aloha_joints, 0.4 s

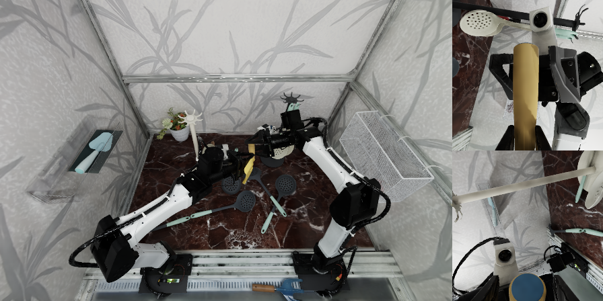R joints 18 103 99 -43 -64 57, 362 -30 310, 1 95 -32, -19 -31 -93, 50. L joints -43 76 61 5 12 -96, 296 -27 325, 55 -81 -18, 22 -7 97, 18. Camera -122 60 869, 64 0 -77, 0 -100 -1
[-0.756, 1.324, 1.063, 0.080, 0.209, -1.676, 0.19, 0.314, 1.802, 1.733, -0.755, -1.114, 0.994, 0.53]

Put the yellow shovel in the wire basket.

[-0.756, 1.325, 1.067, 0.079, 0.203, -1.675, 0.00, 0.313, 1.804, 1.732, -0.758, -1.115, 0.998, 0.09]
